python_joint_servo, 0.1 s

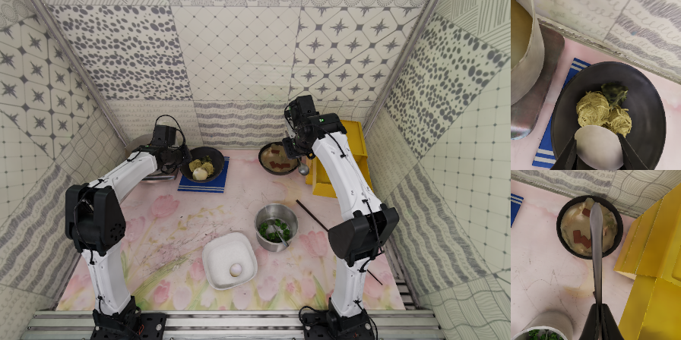R joints 15 115 130 -74 9 -4, 470 -201 273, 53 -1 -85, 24 -96 16, 5. L joints -9 121 101 -29 -2 -28, 560 224 137, 65 -9 -75, 24 -92 32, 36. Camera -46 -58 800, 63 -1 -78, 0 -100 1
right.servo_j([0.267, 2.002, 2.276, -1.288, 0.162, -0.066])
right.gripper.move(0.005)
left.servo_j([-0.161, 2.104, 1.768, -0.508, -0.027, -0.484])
left.gripper.move(0.036)

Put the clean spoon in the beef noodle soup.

right.servo_j([0.285, 2.077, 2.237, -1.089, 0.255, 0.203])
right.gripper.move(0.001)
left.gripper.move(0.033)
